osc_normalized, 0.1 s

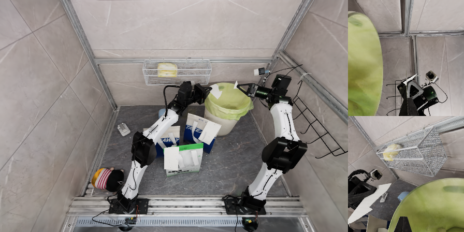R 506 -292 402, 58 81 -11, 68 -54 -50, 0. L 502 -131 389, 55 -84 3, -1 2 100, 0. Camera -122 62 887, 65 1 -76, 0 -100 -1

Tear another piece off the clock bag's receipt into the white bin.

[0.000, 0.000, 0.000, 0.000, 0.000, 0.000, 1.00, 0.000, 0.000, 0.000, 0.000, 0.000, 0.000, 1.00]
